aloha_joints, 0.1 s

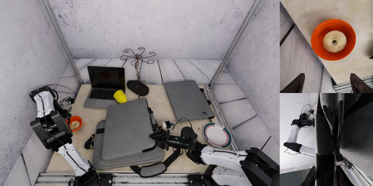R joints 44 70 16 43 -34 89, 177 -8 171, 21 97 -15, -12 -13 -98, 32. L joints 35 114 103 -80 -1 61, 303 528 139, -1 1 -100, -43 -90 -1, 75. Camera -128 63 876, 66 0 -75, 0 -100 1
[0.618, 1.986, 1.806, -1.393, -0.014, 1.067, 0.83, 0.760, 1.218, 0.274, 0.758, -0.595, 1.561, 0.35]

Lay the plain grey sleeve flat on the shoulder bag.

[0.618, 1.986, 1.806, -1.393, -0.014, 1.067, 0.83, 0.756, 1.402, 0.165, 1.099, -0.672, 1.527, 0.00]
